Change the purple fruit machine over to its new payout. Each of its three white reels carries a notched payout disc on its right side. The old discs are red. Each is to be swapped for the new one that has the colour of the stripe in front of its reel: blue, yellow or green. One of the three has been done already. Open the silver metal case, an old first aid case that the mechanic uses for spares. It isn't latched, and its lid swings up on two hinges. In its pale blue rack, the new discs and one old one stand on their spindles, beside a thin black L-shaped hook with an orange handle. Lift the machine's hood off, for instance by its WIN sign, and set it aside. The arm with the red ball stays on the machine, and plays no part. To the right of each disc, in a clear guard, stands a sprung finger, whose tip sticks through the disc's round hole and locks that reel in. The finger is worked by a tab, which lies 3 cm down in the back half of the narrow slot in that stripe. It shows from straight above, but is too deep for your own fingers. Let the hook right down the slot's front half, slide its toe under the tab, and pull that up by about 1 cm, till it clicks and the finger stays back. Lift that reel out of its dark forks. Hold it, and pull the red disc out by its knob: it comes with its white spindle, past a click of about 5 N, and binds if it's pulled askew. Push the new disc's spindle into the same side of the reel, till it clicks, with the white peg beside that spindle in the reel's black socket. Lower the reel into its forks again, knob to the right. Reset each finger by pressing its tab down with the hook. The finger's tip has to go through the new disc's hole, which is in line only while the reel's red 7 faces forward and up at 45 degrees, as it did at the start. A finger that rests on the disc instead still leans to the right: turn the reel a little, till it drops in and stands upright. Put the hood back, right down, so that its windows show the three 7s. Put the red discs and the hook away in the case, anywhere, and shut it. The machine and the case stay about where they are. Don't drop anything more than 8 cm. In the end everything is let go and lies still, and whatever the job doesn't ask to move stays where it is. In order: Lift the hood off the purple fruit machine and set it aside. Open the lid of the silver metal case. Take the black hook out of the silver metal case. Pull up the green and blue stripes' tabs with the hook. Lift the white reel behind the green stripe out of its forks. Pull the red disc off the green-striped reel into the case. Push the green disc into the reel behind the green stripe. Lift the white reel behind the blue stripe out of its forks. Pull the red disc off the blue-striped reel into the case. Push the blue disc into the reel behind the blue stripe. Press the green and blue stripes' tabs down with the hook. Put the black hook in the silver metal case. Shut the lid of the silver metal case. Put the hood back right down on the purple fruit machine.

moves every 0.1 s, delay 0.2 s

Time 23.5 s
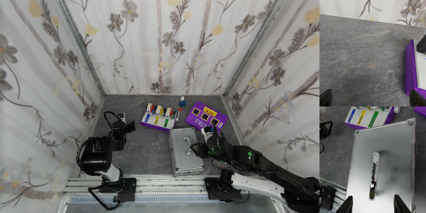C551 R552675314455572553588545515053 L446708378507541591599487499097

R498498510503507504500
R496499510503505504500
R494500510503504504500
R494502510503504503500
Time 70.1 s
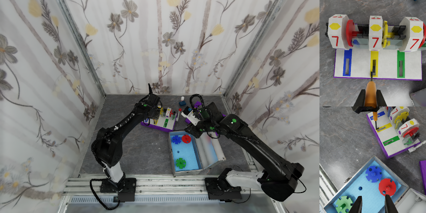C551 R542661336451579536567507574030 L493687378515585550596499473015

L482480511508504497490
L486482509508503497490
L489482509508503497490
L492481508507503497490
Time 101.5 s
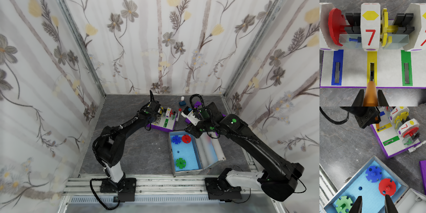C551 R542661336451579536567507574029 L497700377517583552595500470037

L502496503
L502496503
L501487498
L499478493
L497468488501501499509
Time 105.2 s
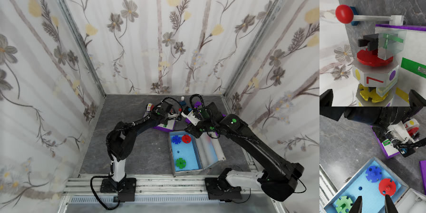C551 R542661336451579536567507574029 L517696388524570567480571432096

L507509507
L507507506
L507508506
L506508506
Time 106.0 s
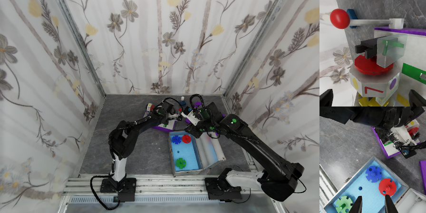C551 R542661336451579536567507574029 L520699390526571566479570432096

L501498502
hold
hold
L498502500
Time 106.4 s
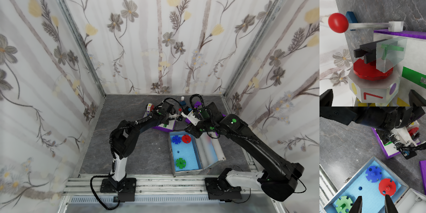C551 R542661336451579536567507574029 L520699390527570566479571433096

L498502500
L498502500
L498502499
L498502499
L498502499
L499502499
L499502499
L499501499
L499501499
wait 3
L499503501
L499506503499499501500
L500508505
L501509507
L502505508
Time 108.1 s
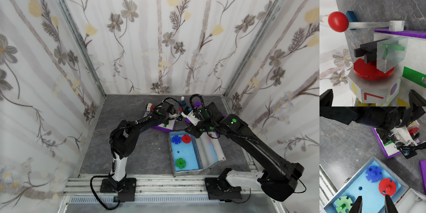C551 R542661336451579536567507574029 L520700390526571565478570432096

L504500510501499500500
L505497511
L506498511
L504501509
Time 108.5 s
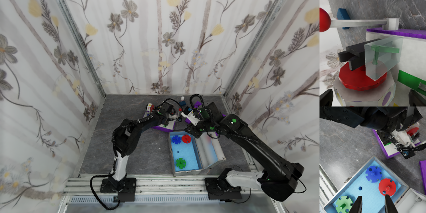C551 R542661336451579536567507574029 L520704392525573564478569431096

L503502509501499500500
L503499509
L503498509
L503499508501499500500
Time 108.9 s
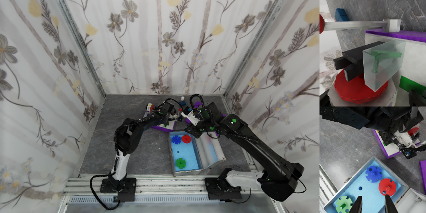C551 R542661336451579536567507574029 L521707393524574563477568430096

L503499507
L503498507
L502497504
L501496504
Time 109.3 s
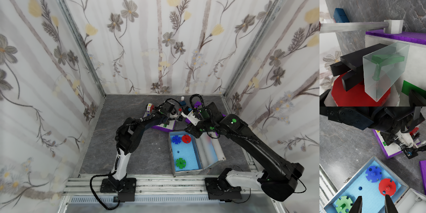C551 R542661336451579536567507574029 L521708394524574563477568430096

L501495504
L501495504
L501496503
hold
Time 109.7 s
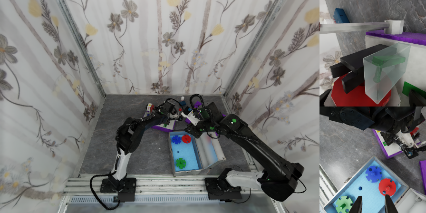C551 R542661336451579536567507574029 L522707395524573564478568430096

hold
L499502500
hold
hold
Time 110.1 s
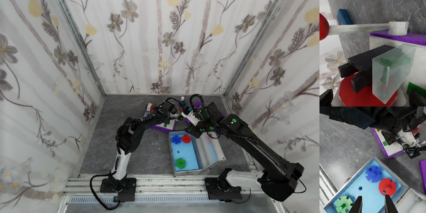C551 R542661336451579536567507574029 L522707395525573564478568430096

hold
hold
L500499500500500500460
L500499500500500500460
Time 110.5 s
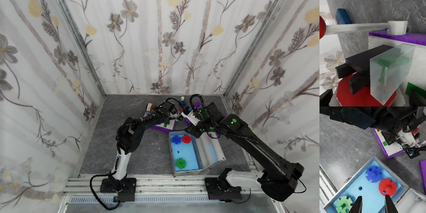C551 R542661336451579536567507574029 L522707395524573564478568430096

L500500500500500500460
L499503498499500500460
L500501499500500499460
L500501499500500499460
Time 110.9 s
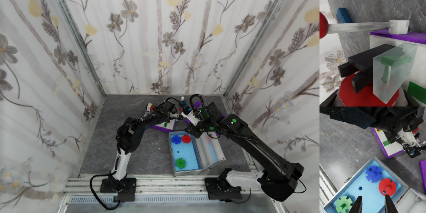C551 R542661336451579536567507574029 L522706395524573564478568430075

L500494499501500499490
L500487499502500498490
L499480499503500497490
L499474499504500496490
L499466499506500496490
L499459499507500495490
L499446497507500494490
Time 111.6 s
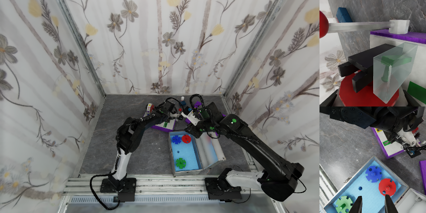C551 R542661336451579536567507574029 L522706395524573564478569430075

L499437496507500494490
L494440482505500490490
L491445471504500485490
L489453466504499483490
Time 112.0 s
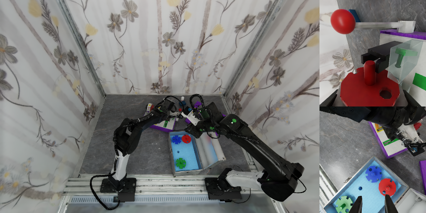C551 R542661336451579536567507574029 L521697394527570566481571432075

L490463464504499481490
L491469465504499480490
L493472462503500478490
L500470475505501481490
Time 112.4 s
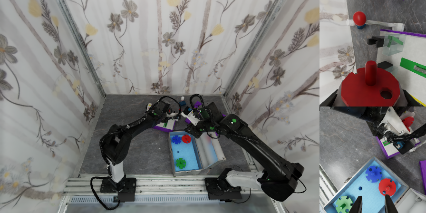C551 R542661336451579536567507574029 L515691381533568565491571431075

R493501500501499502500 L502465475506501479490
R487501500502497504500 L501465472506501478490
R480502500503496505500 L497469462505501477490
R484502500502497505500 L501469472505502480490
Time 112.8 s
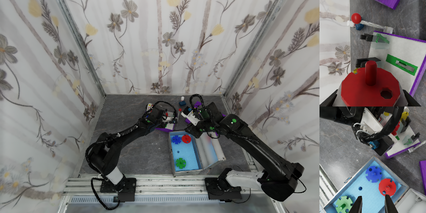C551 R542661336451579537566506575029 L511689373540564565501571430075

R476501500503496507500 L502467473506502479490
R469501501504495510500 L502469470505502478490
R460501500504492512500 L497473460504502477490
R468499501503494510500 L502472470504502481490
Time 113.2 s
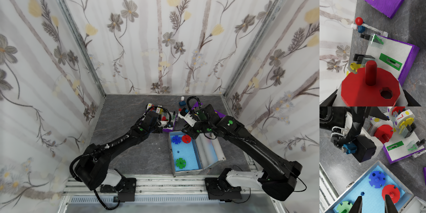C551 R536662335446576537562506578029 L506686362548557566514569429075

R467498503504494511500 L504470472505503481490
R468498502504495511500 L504473474505503482490
R468500501503494510500 L500478471504503482490
R470499501502495509500 L501477473504503483490
